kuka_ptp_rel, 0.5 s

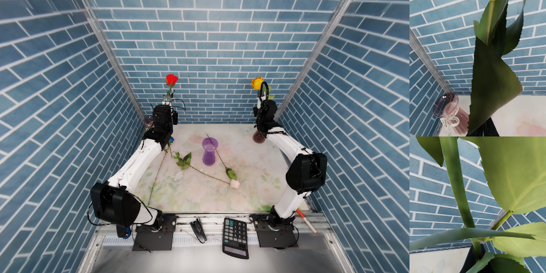R joints 8 107 93 10 31 -25, 576 -318 358, 91 -40 -8, -32 -83 46, 4. L joints -14 87 81 -7 -25 6, 481 258 376, 96 19 -20, 15 -97 -20, 4. Camera -57 61 803, 64 -1 -77, -1 -100 1

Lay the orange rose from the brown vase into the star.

R: PTP_REL {A1 0.25, A2 -10.82, A3 -14.07, A4 12.91, A5 -3.35, A6 0.05}
R: GRIP(0.7)
L: PTP_REL {A1 -1.33, A2 2.35, A3 0.01, A4 -9.07, A5 5.40, A6 -6.15}
L: GRIP(1.1)
